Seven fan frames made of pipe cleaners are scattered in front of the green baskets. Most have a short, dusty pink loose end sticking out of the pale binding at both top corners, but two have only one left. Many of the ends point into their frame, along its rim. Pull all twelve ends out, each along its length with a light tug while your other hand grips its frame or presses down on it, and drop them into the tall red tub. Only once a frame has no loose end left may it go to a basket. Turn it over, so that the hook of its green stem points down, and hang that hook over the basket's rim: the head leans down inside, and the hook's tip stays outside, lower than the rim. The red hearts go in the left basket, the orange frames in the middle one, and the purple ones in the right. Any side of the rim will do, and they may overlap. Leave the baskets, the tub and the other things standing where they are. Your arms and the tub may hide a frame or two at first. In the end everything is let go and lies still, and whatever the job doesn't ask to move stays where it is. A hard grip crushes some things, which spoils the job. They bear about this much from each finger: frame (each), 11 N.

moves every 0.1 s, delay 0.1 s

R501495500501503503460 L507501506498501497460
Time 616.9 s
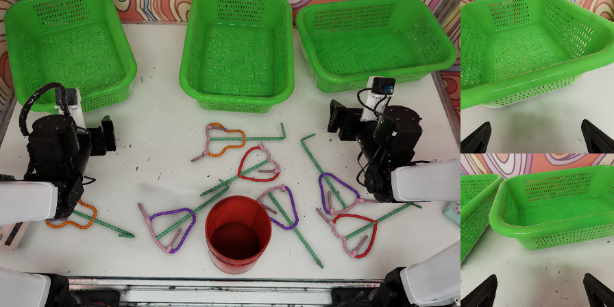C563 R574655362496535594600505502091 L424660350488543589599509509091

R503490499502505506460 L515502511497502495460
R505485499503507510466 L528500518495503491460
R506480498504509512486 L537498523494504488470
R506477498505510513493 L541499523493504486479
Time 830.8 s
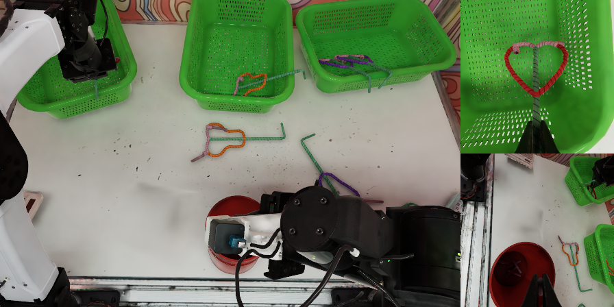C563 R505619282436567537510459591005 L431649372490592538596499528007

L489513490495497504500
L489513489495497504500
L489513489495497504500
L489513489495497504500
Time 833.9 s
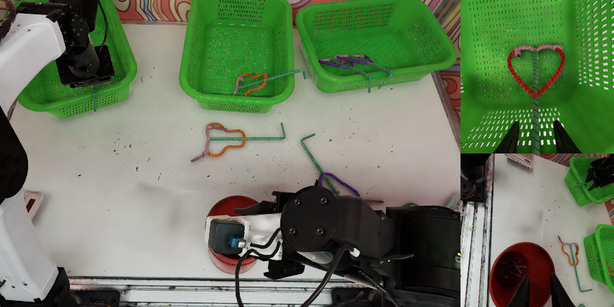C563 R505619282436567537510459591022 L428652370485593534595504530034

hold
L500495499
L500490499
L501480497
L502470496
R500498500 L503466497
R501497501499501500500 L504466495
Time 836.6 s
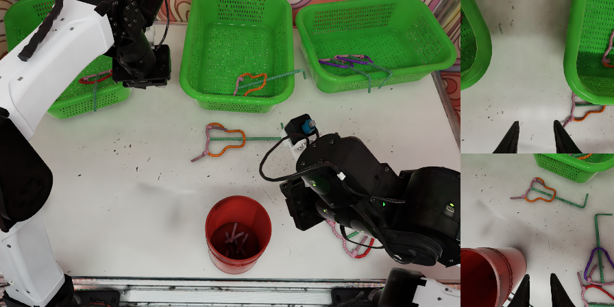C563 R528630300469582547590509543022 L467639357509596527600490501034

R535522501488528498500 L527487480499508494500
R535522499488529498500 L527487480499508494500
R535521498488529498500 L527487479499508494500
R535520496488529497500 L526487478499507494500
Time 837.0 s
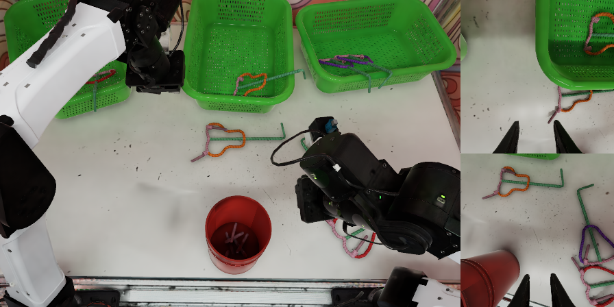C563 R536636301480587544598513518022 L475638353515596525599486494034

R534519495489529497500 L525487478499507494500
R534519493489529497500 L524487478499507493500
R534519491489529497500 L523487479499507493500
R534518490490529497500 L523486479499507493500
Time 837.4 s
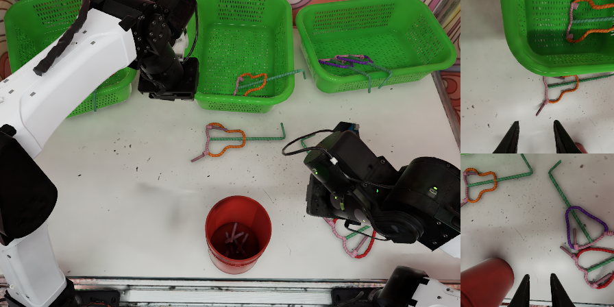C563 R543641301491592539599514490022 L482637347520595522598482487034

R533516488490529497500 L524485480499507493500
R532515487490529497500 L524485479499507494500
R531514486490530497500 L523485479499507494500
R531515484490530497500 L522484478499507494500
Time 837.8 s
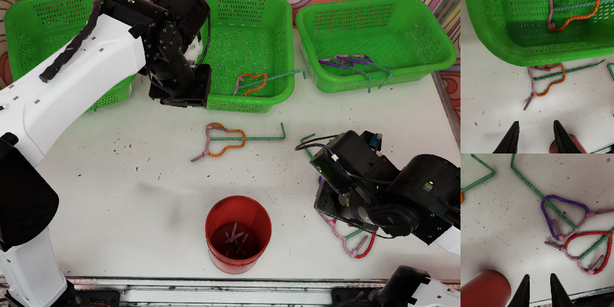C563 R550646299500594533592513464022 L488636343525595519596478481034

R530514482490530497500 L521482478499507493500
R529513480490529498500 L520481478499507493500
R527513480490529498500 L521481476499507493500
R526514479490529498500 L522482474499507493500
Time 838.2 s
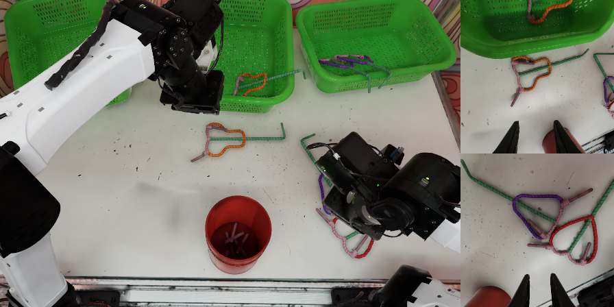C563 R556650297507596526579510439022 L495634338530594517593474475034

R525517478490530497500 L525481470498509492500
R524519477490529497500 L526481467497509492500
R520515480492522496500 L519484473497507494500
R516513483493516497500 L516485474497507494500
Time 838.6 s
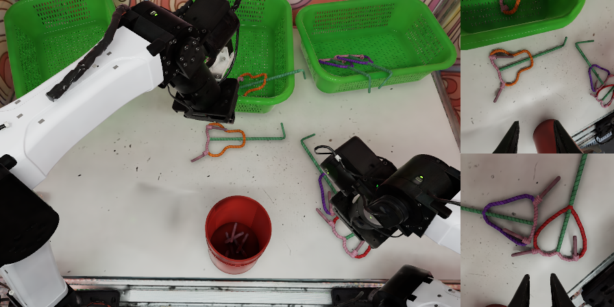C563 R561655294512598518560507421022 L502632331536592513590469468034

R513511486494512497500 L512485477497506495500
R512512487495510497500 L511484477498505495500
R510511489496508497500 L511484478498505495500
R509509491496507498500 L510484480498505495500
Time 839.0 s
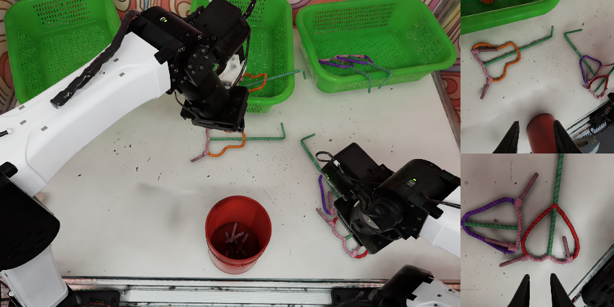C563 R564659291515598514552504415022 L506631326539592509587466465034

R508507492496506498500 L507485482498504496500
R508506492496505498500 L506486483498504496500
R508507491496505497500 L506485484499504496500
R509507491496505497500 L507485484499504496500
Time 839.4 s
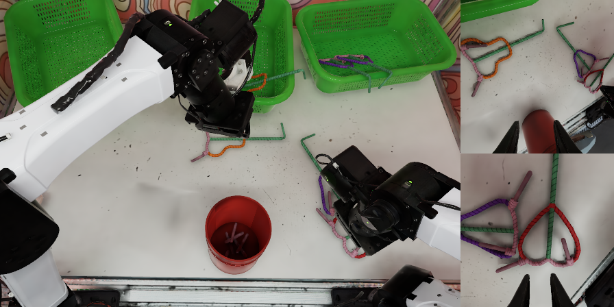C563 R564661291515598513549504413022 L508630323540591506586465462034

R509506491496505497500 L506485485499503496500
R508503492496504497500 L504485487499503496500
R508501492496503497500 L502485490500502496500
R508501492496503497500 L501485491500502496500
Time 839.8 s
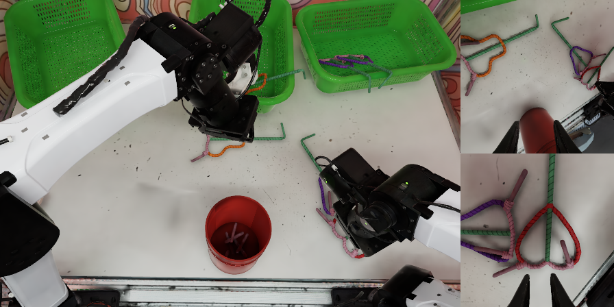C563 R564662291515598512547504412022 L509630321541591504585464461034

R508500491496502497500 L500486492500502497500
R508500491496502497500 L500487492500502497500
R507500491496502497500 L500487492500502497500
R506500492497502498500 L501488493500501497500
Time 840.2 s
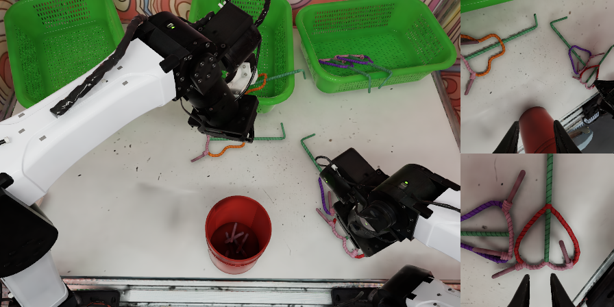C563 R565662290516598511546503411022 L509629320542591504584463461034

R505500494 L501491495
R503500497 L501496497
hold
hold
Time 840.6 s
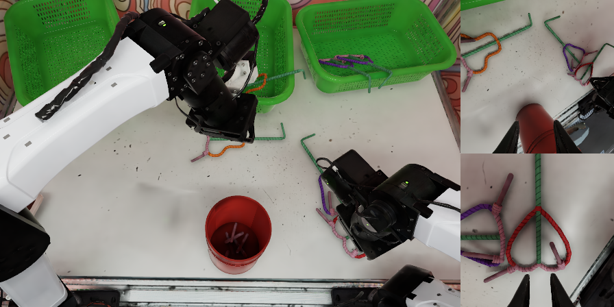C563 R566663289518598508545499411022 L509626319544590504583461460034

hold
hold
hold
hold
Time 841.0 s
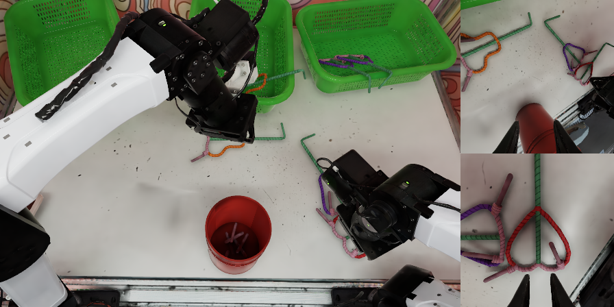C563 R566663289518598508545500411022 L509626318544590504583461460034

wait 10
R500507501
R500514502
R501518502
R500518504500501500500
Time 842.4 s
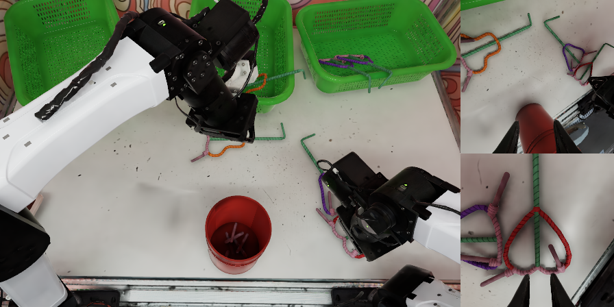C563 R567665288518598508544500410022 L509625318544590504583461460034

R498512505
R497511505
R498510504
R499509502
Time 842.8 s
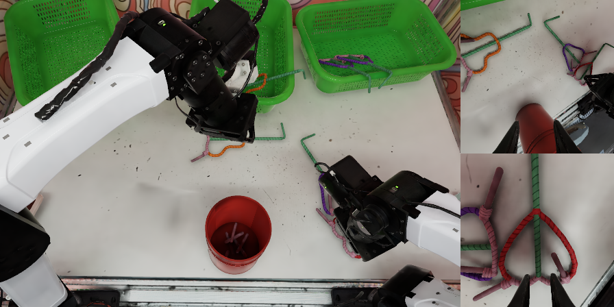C563 R567669289518598508543500410022 L509625318544590504583461460034

R499509502
R499509502
R500508502
R500508501
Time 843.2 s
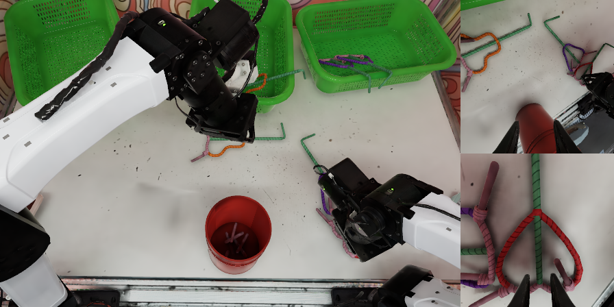C563 R567672289518598508542500409022 L509625318544590504583461460034

R499507502
R499506501
R499504501
R499502501
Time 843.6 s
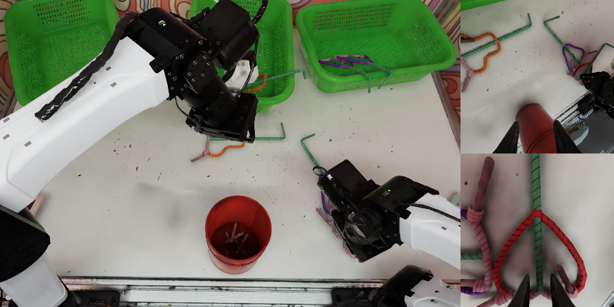C563 R567673289518598509542500409022 L509625319544590504583461460034

hold
hold
hold
R500501499500499500486
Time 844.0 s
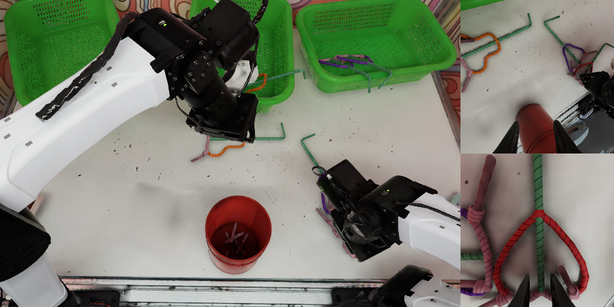C563 R567674289518598508543500410022 L509626319544590504583461460034

R500500500500499500486
R500500500500499500493
hold
hold
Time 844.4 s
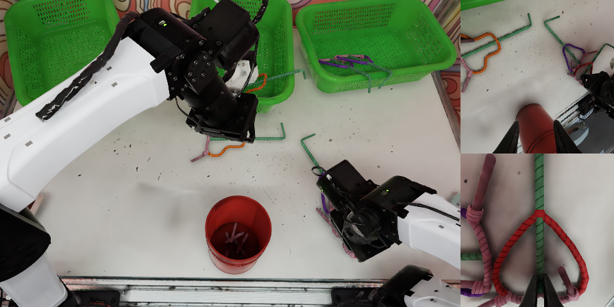C563 R567674289518598508544500410007 L509626319544590504583461460034

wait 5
R500496500
R500493500
R500485500
R500478500
R499473502
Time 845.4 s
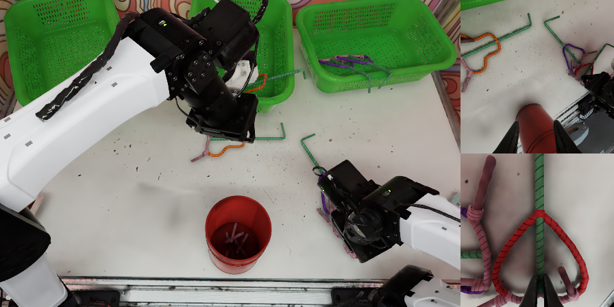C563 R567672289517598508544500410007 L509626319544590504583461460034

R499473502
R499466502500499500500
R497459502501498501500
R497459502502497501500
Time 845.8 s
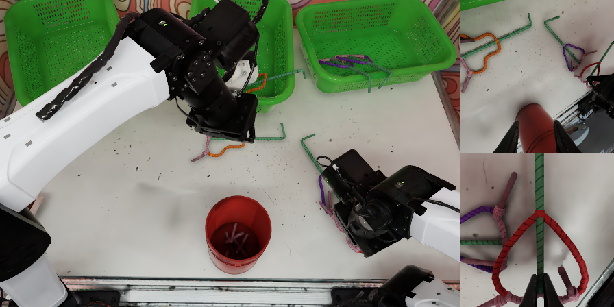C563 R566664291516598510544502410007 L509626319544590504583461460034

R496458502504494502500
R495458500505491503500
R493458501507490504500
R490457503510487506500
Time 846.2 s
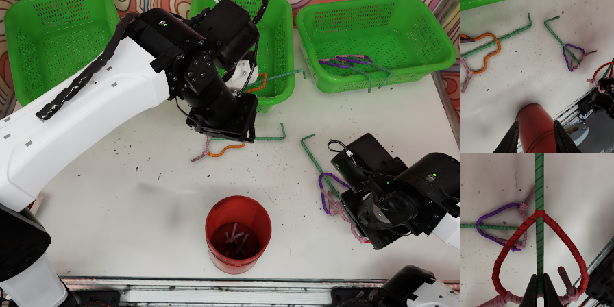C563 R564651293511598518549510414007 L509626319544590504583461460034

R487458504512485507500
R485459504514482507500 L501500498500501500500
R483459505516481508500 L503499495499502500500
R484460505516481507500 L505498491499503499500
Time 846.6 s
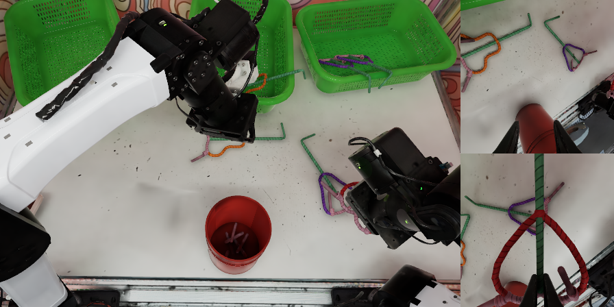C563 R560639294500595531561524424007 L510626318544590504583461460034

R484459506517481507500 L506497487498504499500
R483459506518480506500 L507496484496505498500
R483459506519479505500 L507495481495506498500
R482461507519479504500 L508493478494506497500
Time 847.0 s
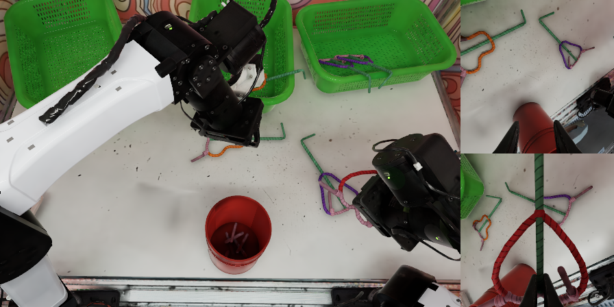C563 R556629293487589543572538443007 L512625316545589502581460458034

R482462509520479503500 L509494475493507498500
R479473511517478499500 L510493470492509498500
R476482513515477495500 L510490467491510497500
R474498514511478491500 L507488464492511497500
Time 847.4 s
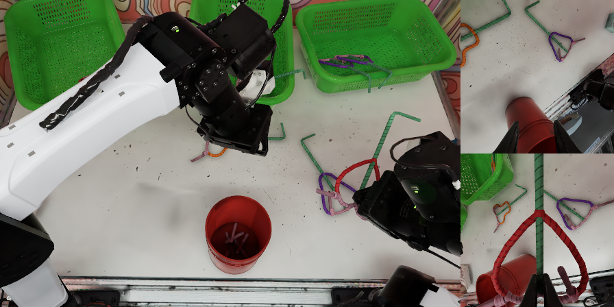C563 R551622293476583549583544466007 L515622310547588496578457455034

R473512514507479488500 L505487462492512497500
R474520512506480487500 L503484460493513497500
R476522510505479487500 L501479459494513495500
R482510509506485493500 L499482469496510496500
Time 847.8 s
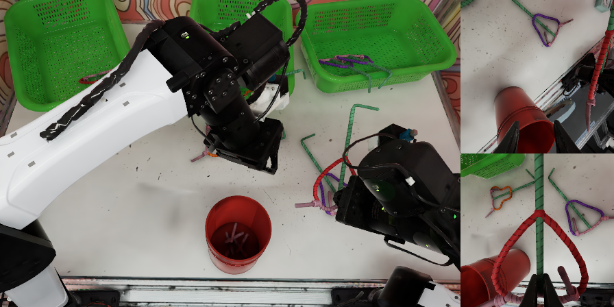C563 R545628294477587544594531487007 L517620301547587486572453449034

R483496508509485497500 L496479471496509495500
R482487506510485499500 L494475473497508494500
R483485505510486500500 L494474475497508494500
R487486506508491501500 L497479475498507494500
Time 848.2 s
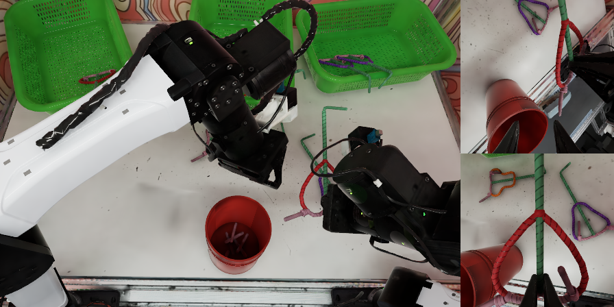C563 R542632294477588542597523504007 L518618295547586480568450446034

R490486508507496503500 L500486478498506495500
R491487509506499504500 L501493479497505496500
R491487509506500504500 L500496482497504496500
R491487508506500504500 L500498484497503496500
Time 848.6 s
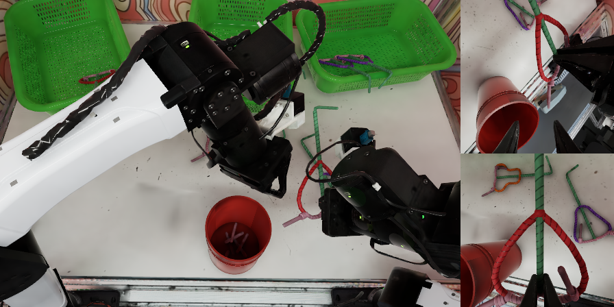C563 R541631293477588542597521510007 L519615290549584477564448443034

R492487508506500504500 L501497485498502496500
R493488508505500504500 L502496485498502495500
R495491506504501503500 L501495486498502495500
R497495503 L499494489498501496500
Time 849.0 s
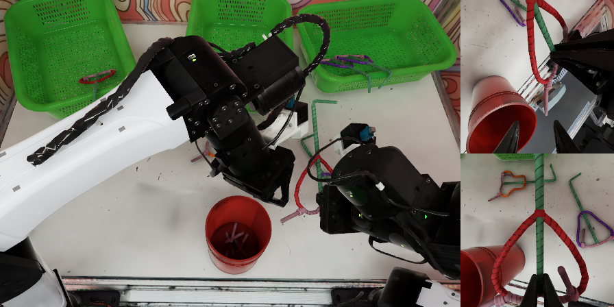C563 R539629295474585545597523512007 L520617288549584476562447443034

R499498501 L498492492498501496500
L497492492498501497500
L496492491498501497500
L496492492498501497500
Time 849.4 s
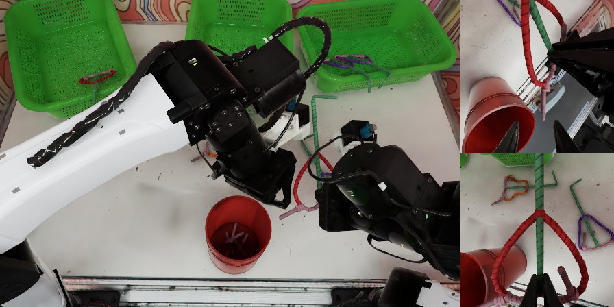C563 R539628296474584547597523512007 L520617287550583475562446443034

L497493493498501498500
L498495495
L499499497
L499501498
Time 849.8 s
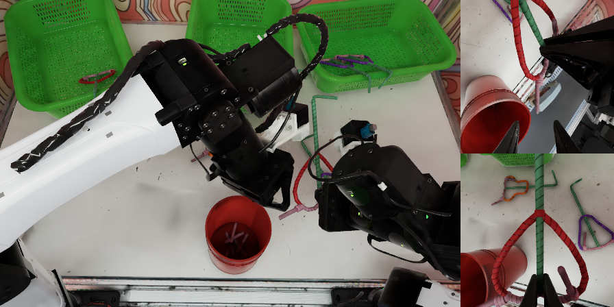C563 R539628296474584547596524512007 L520615286552582474560444443034

L498501499
L498502499
L499501500
hold
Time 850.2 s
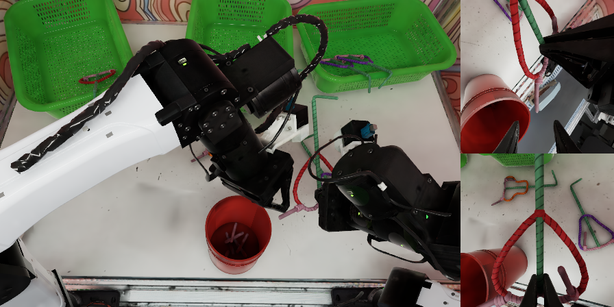C563 R539628296474584547596524511007 L519615285551582473560444443034

hold
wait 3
L505505500499501499500
L508510499498503499500
L511514497498504499500
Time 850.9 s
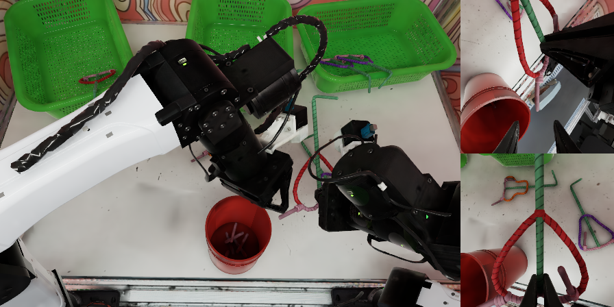C563 R539628296474584547596524511007 L519615285551582473560444443034

L513519497498504500500
L512519498498504500500
L511518499498503500500
L510516500
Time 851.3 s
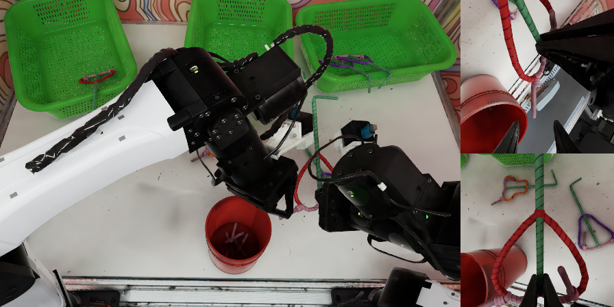C563 R539628296474584547597524511007 L521618284551581470559442443034

L509515499
L509515499
L509516499
L508514500
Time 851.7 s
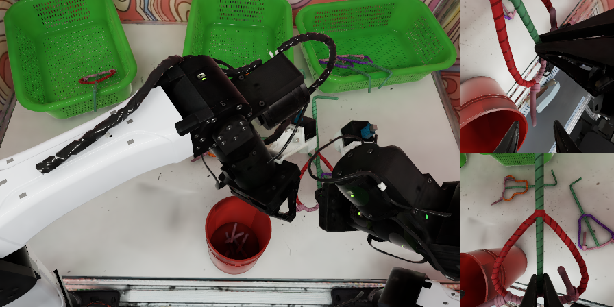C563 R539628295474584547597524511007 L522619283551580470557442442034

L508514500
L507514500
L506514500
L505513501
